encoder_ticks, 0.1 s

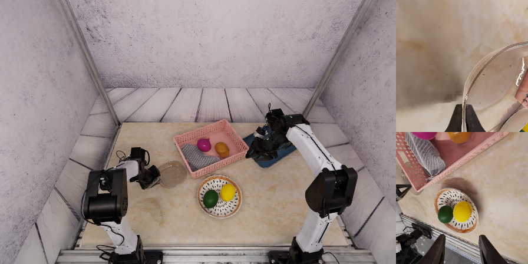R joints 10 108 104 -81 -27 15, 354 -167 204, 2 47 -88, -7 -88 -47, 40. L joints 4 102 54 -29 25 -31, 337 261 25, 23 -40 -89, 48 -75 46, 2. Camera -130 72 907, 67 0 -74, 0 -100 0
2164,3272,3234,1125,1737,2220,40,2093,3204,2661,1713,2332,1691,2

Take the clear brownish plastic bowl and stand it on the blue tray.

2164,3272,3234,1125,1737,2220,40,2113,3117,2675,1607,2339,1715,0
